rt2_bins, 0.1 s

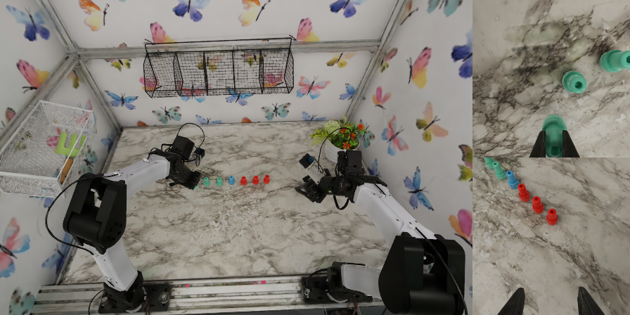R 301 -244 132, 48 51 -71, 71 -70 -2, 48. L 372 152 67, 29 -16 -94, -51 -86 -2, 17. Camera -101 -6 808, 62 -1 -78, -4 -100 -1

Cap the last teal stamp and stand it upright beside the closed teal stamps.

0 128 128 128 128 128 128 124 131 128 126 128 128 129 255
